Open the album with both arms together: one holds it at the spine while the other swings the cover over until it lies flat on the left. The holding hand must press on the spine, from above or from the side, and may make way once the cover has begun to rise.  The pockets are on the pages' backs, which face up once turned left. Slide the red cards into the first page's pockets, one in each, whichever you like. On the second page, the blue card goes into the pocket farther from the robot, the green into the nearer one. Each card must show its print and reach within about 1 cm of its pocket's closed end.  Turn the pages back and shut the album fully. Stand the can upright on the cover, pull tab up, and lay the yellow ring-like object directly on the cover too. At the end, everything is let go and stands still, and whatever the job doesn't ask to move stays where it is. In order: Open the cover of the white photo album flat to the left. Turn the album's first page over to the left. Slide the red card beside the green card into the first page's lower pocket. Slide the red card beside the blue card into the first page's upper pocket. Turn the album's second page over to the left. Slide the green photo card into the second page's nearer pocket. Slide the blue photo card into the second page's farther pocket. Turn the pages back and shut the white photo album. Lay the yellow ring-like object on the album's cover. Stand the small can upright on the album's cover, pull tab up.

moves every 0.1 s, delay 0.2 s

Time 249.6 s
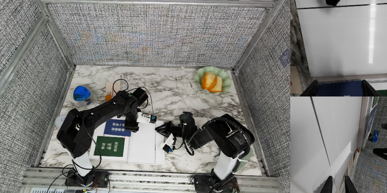C556 R516726350414544526458410512018 L487715350511599498491499400061

R504508500497502497500 L497528501499497502500
R504508500498502497500 L498520502500497502500
R504508500497502497500 L498513501500497502500
R504508500497502497500 L498511501500498502500
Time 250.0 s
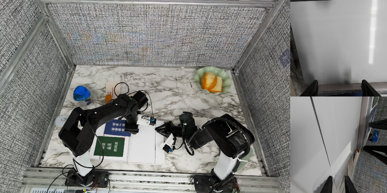C556 R516726350414544526458410512018 L487721350510599498492499400061

R504508500497502497500 L494510500499498502500
R504508500498502497500 L492510499499498502500
R504508500498502497500 L490509498498498502500
R504508500498502497500 L488507499
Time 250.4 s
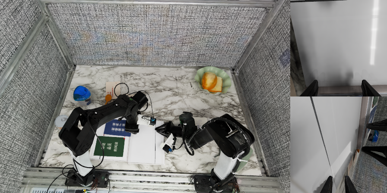C556 R516726350414544526458410512018 L487722350511599499492500400061

R504508500497502497500 L488504500
R504508500497502497500 L489502499
R504508500498502497500 L491500499
R504508500498502497500 L491499498
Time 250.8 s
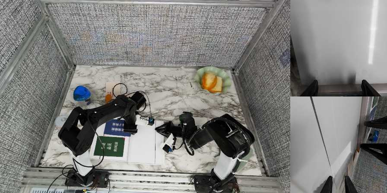C556 R516726350414544526458410512018 L484723350510599498495498400061

R504508500497502497500 L490498498
R504508500497502497500 L489497498
R504508500497502497500 L488498498
R504508500498502497500 L488498498
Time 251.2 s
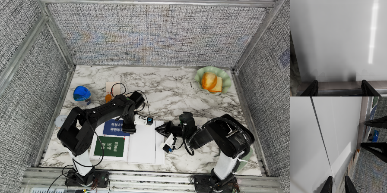C556 R516726350414544526458410512018 L483723351510599498495498400061

R504508500498502497500 L488499497
R504508500497502497500 L487499497
R504508500497502497500 L487499496
R504508500498502497500 L485500496
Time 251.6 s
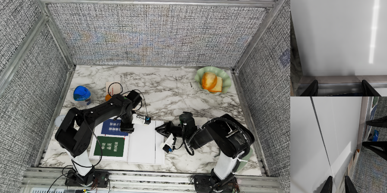C556 R516726350414544526458410512018 L480722352510599499495499400061

R504508500498502497500 L483501496
R504508500497502497500 L482502495499501503500
R504508500497502497500 L486500495499501503500
R504508499497502497500 L489498494499501503500
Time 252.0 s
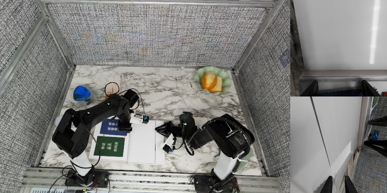C556 R516726350414544526458410512018 L478721352512599499495500400061

R504508500497502497500 L493483495499501503500
R504508500497502497500 L497469495
R504508500497502497500 L498471498
R504508500498502497500 L499479499
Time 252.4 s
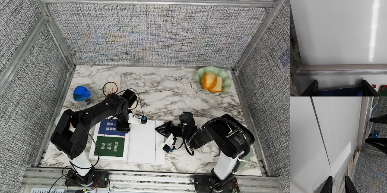C556 R516726350414544526458410512018 L476719351510600498495498400061

R504508500498502497500 L496492496
R504508500497502497500 L496497495
R504508500497502497500 L497497498
R504508500498502497500 L498497499
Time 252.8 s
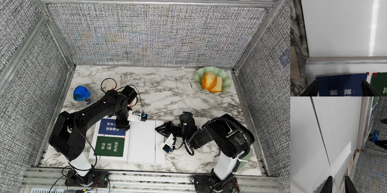C556 R516726350414544526458410512018 L476714351510599499495499400061

R504508500498502497500 L499497500
R504508500497502497500 L500497501
R504508500498502497500 L501497502
R504508500498502497500 L501498501
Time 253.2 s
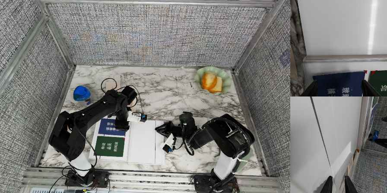C556 R516726350414544526458410512018 L475714351509600498495498400061

R504508500497502497500
R504508500497502497500
R504508500498502497500
R504508500498502497500
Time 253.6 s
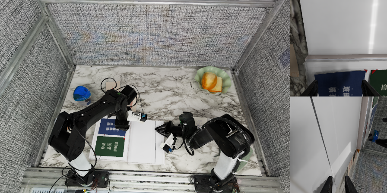C556 R516726350414544526458410512018 L475713351509600499495499400061

R504508500497502497500
R504508500497502497500 L483490501500498492460
R504508500497502497500 L466479502501496485460
R504508500498502497500 L454481502501495480460
R504508500497502497500 L456490499500498479477
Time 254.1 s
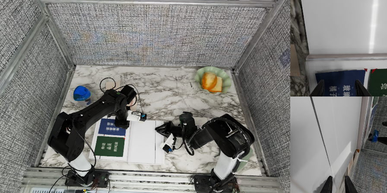C556 R516726350414544526458410512018 L473712352512599500496500400033

R504508500497502497500 L472502494497503481490
R504508500497502497500 L476508494497504481500
R504508500498502497500 L475507496498504480500
R504508500498502497500 L473507498499502480500
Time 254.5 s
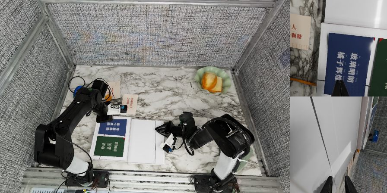C556 R516726350414544526458410512018 L456706355529596504507503400000

R504508500498502497500 L471506500500502479500
R504508500497502497500 L472509498499503478500
R504508500497502497500 L474508498499503478500
R504508499498502497500 L476507500500502479500
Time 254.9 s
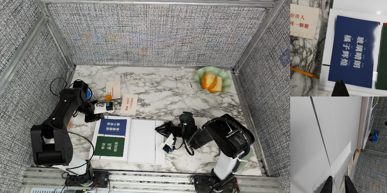C556 R516726350414544526458410512018 L444707358543590507511503401000

R504508499497502497500 L481504502502502480500
R504508500498502497500 L485503502502502481500
R504508500497502497500 L491503500501502484500
R504508500497502497500 L499506499501502488500
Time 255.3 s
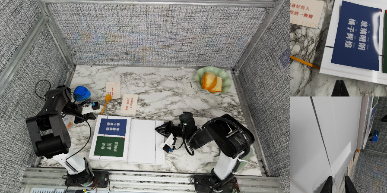C556 R516726350414544526458410512018 L432710359556582507513500401000

R504508500498502497500 L504508498500502491500
R504508500498502497500 L506510497499501492500
R504508500497502497500 L505513497498501493500
R504508500497502497500 L505514497498500493500
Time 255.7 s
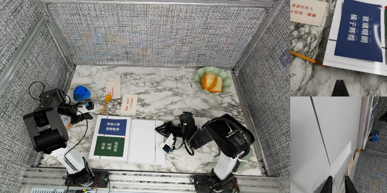C556 R516726350414544526458410512018 L429712360562578508512501401000

R504508499497502497500 L505515496498500493500
R504508500498502497500 L505515496498499493500
R504508500497502497500 L504514496498499494500
R504508500497502497500 L505511496498499494500
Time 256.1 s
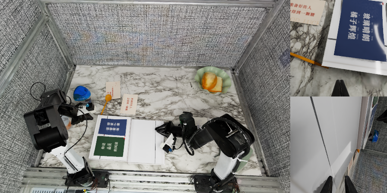C556 R516726350414544526458410512018 L429714360562578508511502401000

R504508500497502497500 L505508496498499494500
R504508500497502497500 L506507495497499494500
R504508500498502497500 L506507495497499494500
R504508500498502497500 L506507495497499494500
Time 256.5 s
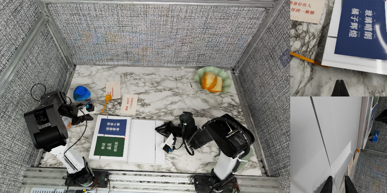C556 R516726350414544526458410512018 L428716360562578509510503401000

R504508499497502497500 L506507495496499493500
R504508500497502497500 L505505495497499494500
R504508500498502497500 L504502497498499496500
R504508500498502497500 L503499497
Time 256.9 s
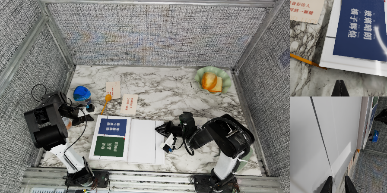C556 R516726350414544526458410512018 L429718360565576507511500401000

R504508500497502497500 L502498499
R504508500497502497500 L501498499
R504508500498502497500
R504508500498502497500
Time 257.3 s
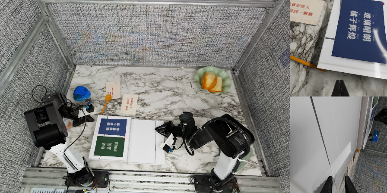C556 R516726350414544526458410512018 L430718359567574507512499401000

R504508499497502497500
R504508500497502497500
R504508500497502497500
R504508500498502497500
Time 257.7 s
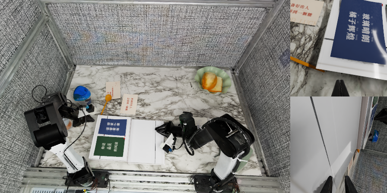C556 R516726350414544526458410512018 L430718359567574507512498401000

R504508500498502497481 L501514501
R504508500497502497481 L502528501
R502503500499501498494 L505534500
L506534502
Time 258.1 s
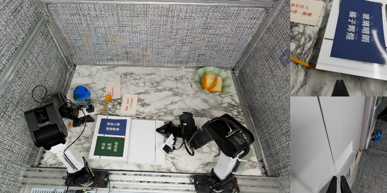C556 R517728350416547527456412515000 L430720358567574507512498401000

L508522506
L511513508503500502500
L510501507
L509490504
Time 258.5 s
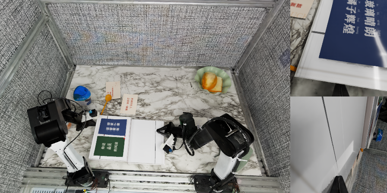C556 R517728350416547527456412515000 L432727357567574506511497401000

L510478502
L512470501
L515462501
L518458500498499497500
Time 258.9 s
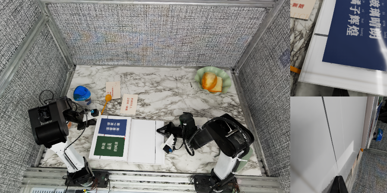C556 R517728350416547527456412515000 L433726358565576508511500401000

R497479498497498502500 L525451498494496491500
R496459497494497505500 L531446496490492486500
R485443491492495508500 L537444493487488481500
R471429488493492514500 L540444491486486479500
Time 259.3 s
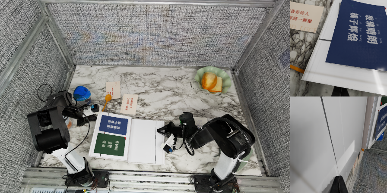C556 R519728349418551526453414521000 L437713359566574508513499401000

R467435493498491516500 L531459493489489484500
R460432487498489518500 L533462492489489484500
R455428482498489519500 L537462492489488483500
R458430485502489519500 L530469494492490487500
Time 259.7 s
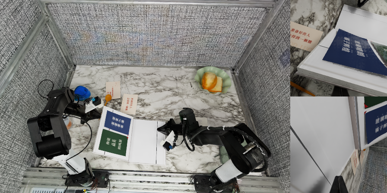C556 R517720348418553522454416531000 L446701357575566507521486403000

R466435493506490519500 L520479495495493490500
R469437493505491519500 L520485497496495494500
R463430488503490520500 L528486495497497496500
R464430489506490520500 L525486497499498498500
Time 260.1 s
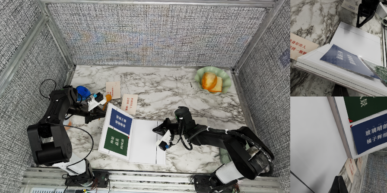C556 R511714344416551517457417536000 L454693354581558508526477406000

R469434493508490520500 L514488501501497498500
R472435492507491519500 L512490503501496498500
R465428488505490520500 L522489501501497498500
R466429489507489520500 L520489501503498499500
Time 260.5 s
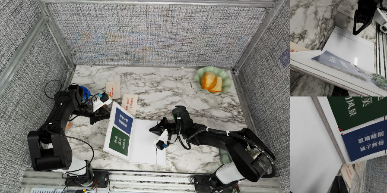C556 R507710342414549514460418540000 L460690351582558506526474407000

R471433492509490520500 L513490503503498499500
R471431489507490520500 L516490505502497499500
R467427484506490521500 L522490503502498499500
R468427486507490521500 L519490503503499499500
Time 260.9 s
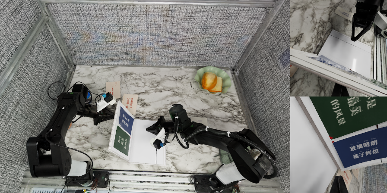C556 R502705341412547512462418542000 L466688349582557506526473408000

R475433490508491520500 L510492505504498499500
R481440494509492518500 L517496508503497500500
R483443494510492518500 L530497507503497500500
R482443494511491518500 L536496507504498500500
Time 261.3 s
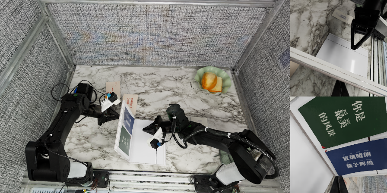C556 R498701339411545509464418545000 L471686348582557506526471408000

R491448494509492518500 L534497511505496501500
R501457494507493517500 L530500516505494501500
R512473494504495514500 L531503516505494501500
R520489495501496510500 L532502516506494500500
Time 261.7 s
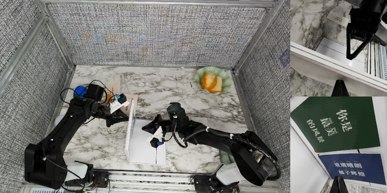C556 R497696339409540508467416543000 L482686345582557502523470408000

R524501495498497509500 L506497518507488504500
R524504495497497509500 L480494520507482508500
R516499494499496509500 L474492519507483507500
R515499494500496509500 L466495518506482510500
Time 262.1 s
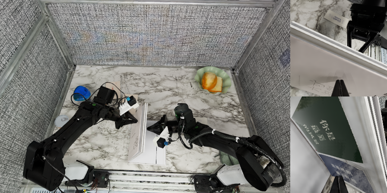C556 R506699338408537508471418549000 L488688345580560505529470409000

R516501495500497509500 L462500518504481512500
R512499496501497509500 L468501516503484510500
R512505496499497507500 L470501522504483511500
R513510497497497506500 L471503527504482512500
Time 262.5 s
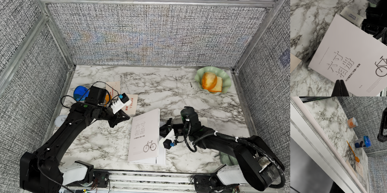C556 R513705337408538508473422557000 L478688349572567519546474415000

R511509497497497505500 L476501526505485510500
R511515495495498503500 L475502535505482512500
R510517495495498502500 L474504542505480513500
R508513496497498503500 L479501538506483511500
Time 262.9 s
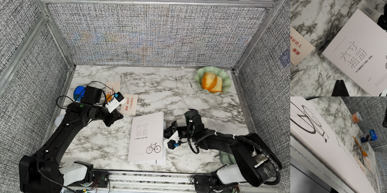C556 R518711337408539507474427564000 L472691352563574525558478422000

R507516496496499501500 L476502543507482511500
R505516496497499499500 L474501548509481512500
R504513497 L478499546509483510500
R505514497499498495500 L476501548509482511500
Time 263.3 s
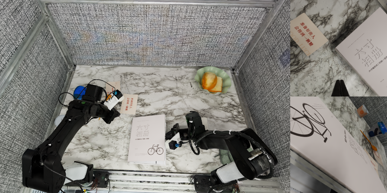C556 R521718337410543506474435571000 L467695358551581530569482430000

R505514499500499490500 L474501551510480512500
R503509500501498491500 L478497547511482511500
R504505503503498489500 L476500549510481512500
R505503503505497486500 L474500551510479513500
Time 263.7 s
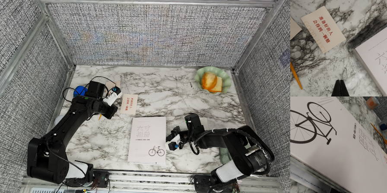C556 R524726335416554504468445577000 L461701367536586535580491441000

R503499502506496489500 L478497547511482511500
R506497502506496492500 L476500548511481511500
R510497502506496494500 L474501549511480513500
R508495502506496497500 L478498546511483511500
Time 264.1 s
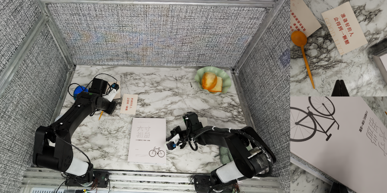C556 R527728335424565503461451578000 L456706374522589539588499452000

R515484505506496500500 L477500546510481512500
R523475506506497502500 L475501546511479513500
R530468506502500503500 L474507546511481512500
R530466500497502504500 L474513542511484510500
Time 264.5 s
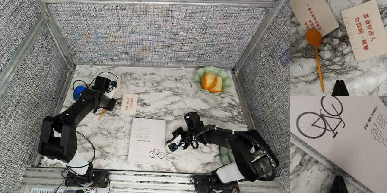C556 R532728334430571502457455578000 L451711382507591540593508464000

R518475495496500505500 L480506533511488507500
R516476491492502506500 L483506528512492505500
R514477492491503506500 L483508524511493503500
R515473497492505507500 L483513520510495503500
